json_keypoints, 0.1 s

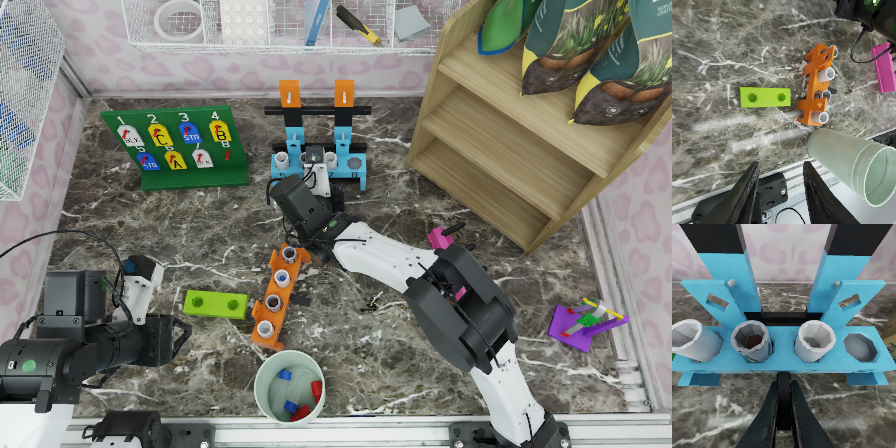R 470 27 68, 82 0 -57, 0 -100 1, 13. L 163 246 170, 32 -34 -88, -12 -94 32, 42. Camera 21 -1 896, 40 -1 -91, 0 -100 1
{"right": {"points": [372.1, 27.4, 137.0, 470.3, 43.3, 67.9, 470.4, 10.4, 68.2]}, "left": {"points": [124.3, 286.8, 276.3, 159.2, 216.7, 180.2, 166.8, 274.8, 160.5]}}

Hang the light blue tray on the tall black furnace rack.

{"right": {"points": [366.4, 27.0, 140.5, 465.0, 37.1, 72.2, 465.1, 17.1, 72.3]}, "left": {"points": [124.4, 286.7, 276.4, 159.2, 216.7, 180.3, 166.9, 274.6, 160.7]}}
